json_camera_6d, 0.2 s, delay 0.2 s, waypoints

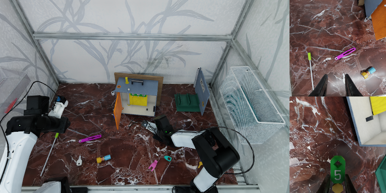R 77 186 972, -17 -1 98, 41 -91 6, 21. L -365 123 760, 7 15 99, 98 16 -10, 29. Camera 902, 2 -65 -76
{"right": {"position": [0.077, 0.186, 0.972], "rotation": [-0.896, -0.414, -0.161, 0.409, -0.910, 0.063], "gripper": 0.021}, "left": {"position": [-0.365, 0.123, 0.760], "rotation": [0.171, -0.976, 0.135, 0.983, 0.159, -0.095], "gripper": 0.029}}

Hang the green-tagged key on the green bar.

{"right": {"position": [0.037, 0.114, 0.980], "rotation": [-0.753, -0.563, -0.339, 0.645, -0.734, -0.212], "gripper": 0.000}, "left": {"position": [-0.365, 0.123, 0.759], "rotation": [0.166, -0.976, 0.139, 0.984, 0.154, -0.094], "gripper": 0.029}}
